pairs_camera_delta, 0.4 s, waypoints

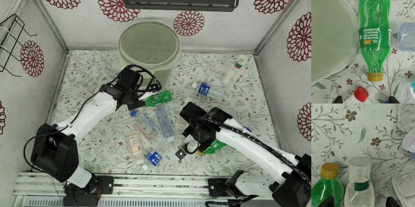R 159 157 759, -5 44 90, -68 -67 29, 56. L -71 -25 830, 28 3 96, 31 94 -12, 48. Camera 860, 2 -44 -90

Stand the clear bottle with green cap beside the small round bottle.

R: position x=+2 y=+3 z=+3 rotation rx=-1.0 ry=+1.0 rz=-1.2 grip=-1 | L: position x=-2 y=+9 z=+15 rotation rx=-2.2 ry=-0.4 rz=-0.7
